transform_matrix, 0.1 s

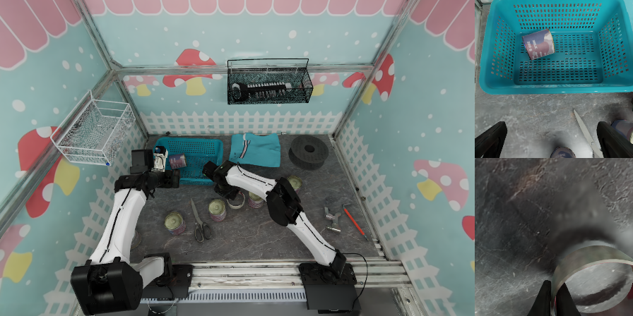R 329 72 26, 15 -7 -99, -49 -87 -2, 4. L 317 314 210, 61 -5 -79, -8 -100 0, 93. Camera -118 42 881, 62 -1 -79, -1 -100 1
right matrix: 0.857 -0.492 0.154 0.329 -0.488 -0.870 -0.067 0.072 0.167 -0.018 -0.986 0.026; gripper: 0.004
left matrix: 0.784 -0.085 0.614 0.317 -0.065 -0.996 -0.054 0.314 0.617 0.002 -0.787 0.210; gripper: 0.093

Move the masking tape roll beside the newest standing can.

right matrix: 0.855 -0.499 0.143 0.328 -0.492 -0.867 -0.081 0.071 0.164 -0.001 -0.986 0.020; gripper: 0.000
left matrix: 0.784 -0.085 0.615 0.317 -0.065 -0.996 -0.055 0.314 0.617 0.003 -0.787 0.210
